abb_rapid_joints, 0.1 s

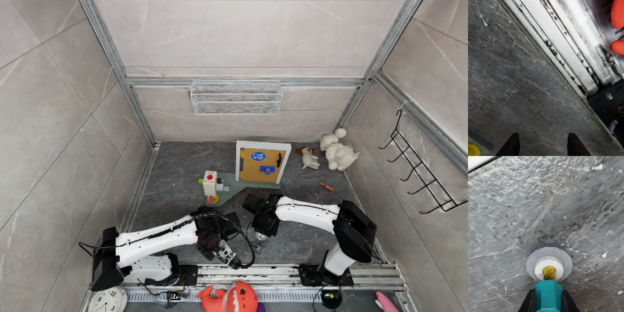R joints 56 97 61 -55 -1 -101, 158 -68 57, -2 1 -100, 39 92 0, 23. L joints -67 71 56 -76 -1 63, 73 134 132, 0 0 -100, -77 63 0, 40. Camera -120 63 901, 64 0 -77, 0 -100 0
T_ROB_R: MoveAbsJ [56.1,96.6,61.0,-54.6,-1.3,-101.3], vmax, fine, tool0;
T_ROB_R: g_MoveTo 23.5;
T_ROB_L: MoveAbsJ [-66.8,70.6,55.9,-75.7,-0.9,62.6], vmax, fine, tool0;
T_ROB_L: g_MoveTo 40.3;

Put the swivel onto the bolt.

T_ROB_R: MoveAbsJ [56.0,97.1,60.7,-53.7,-1.4,-101.5], vmax, fine, tool0;
T_ROB_R: g_MoveTo 0.0;
T_ROB_L: g_MoveTo 40.4;
